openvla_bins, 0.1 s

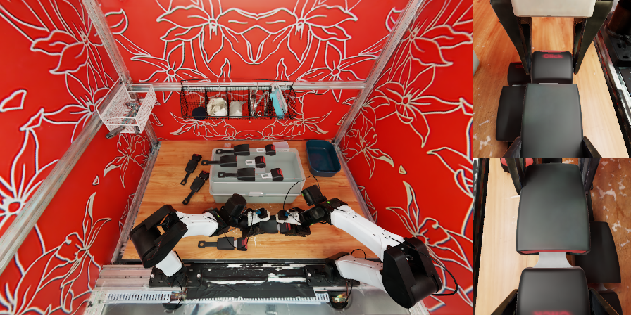R 213 296 812, -57 54 62, 0 -76 65, 53. L 112 291 806, 87 33 38, 0 75 -66, 48. Camera 887, 0 -65 -76

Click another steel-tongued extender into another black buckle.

128 128 128 128 128 128 47 128 128 127 128 128 128 11
